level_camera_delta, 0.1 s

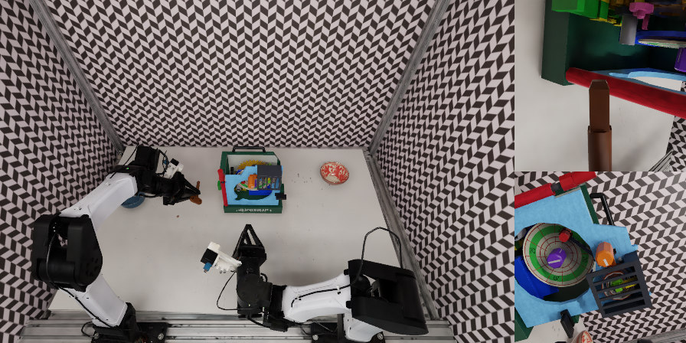R -28 644 319, -7 0 100, 33 -94 3, 35. L -202 707 491, 73 64 23, 63 -76 13, 9. Camera 870, 0 77 64, 100 0 0

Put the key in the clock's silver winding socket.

R498506503497496525501 L534463495511491469491
